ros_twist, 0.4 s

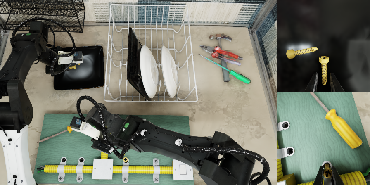R 215 112 81, 14 50 -86, 96 -29 -1, 14. L 525 260 24, 18 -32 -93, -98 -7 -16, 21. Camera 14 -6 881, 42 -3 -91, -3 -100 2

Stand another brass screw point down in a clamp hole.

right_twist: {linear: {x: -0.003, y: -0.002, z: -0.003}, angular: {x: 0.02, y: 0.02, z: 0.01}}
right_gripper: {position: 0.029}
left_twist: {linear: {x: 0.000, y: -0.001, z: 0.000}, angular: {x: -0.01, y: 0.01, z: -0.01}}
left_gripper: {position: 0.000}
